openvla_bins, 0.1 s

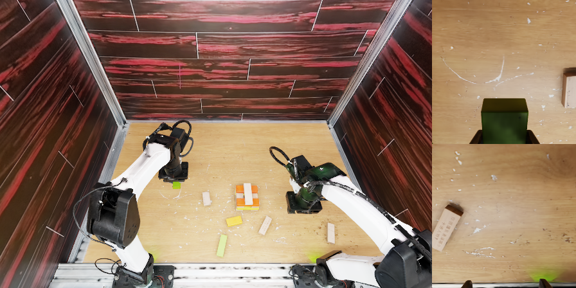R 286 237 776, 0 62 78, 100 -1 0, 48. L -152 142 847, -2 57 82, 100 -1 3, 29. Camera 881, 0 -62 -78

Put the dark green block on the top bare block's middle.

128 128 128 128 128 128 140 139 129 127 128 132 133 51
